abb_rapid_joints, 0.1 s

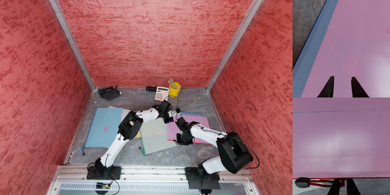R joints 26 85 40 -46 -1 32, 188 -211 19, -2 0 -100, -10 -99 0, 8. L joints -45 142 110 -21 23 27, 380 -166 25, 11 -66 -74, -98 -18 1, 26. Camera -120 52 904, 64 0 -77, 1 -100 1
T_ROB_R: MoveAbsJ [26.2,85.1,40.3,-45.5,-1.3,31.8], vmax, fine, tool0;
T_ROB_R: g_MoveTo 8.3;
T_ROB_L: MoveAbsJ [-44.6,142.0,109.6,-21.1,22.8,27.1], vmax, fine, tool0;
T_ROB_L: g_MoveTo 26.1;

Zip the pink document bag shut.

T_ROB_R: MoveAbsJ [25.7,84.6,40.7,-46.4,-1.1,31.2], vmax, fine, tool0;
T_ROB_R: g_MoveTo 0.0;
T_ROB_L: MoveAbsJ [-44.6,142.2,107.5,-19.7,22.5,27.0], vmax, fine, tool0;
T_ROB_L: g_MoveTo 25.7;
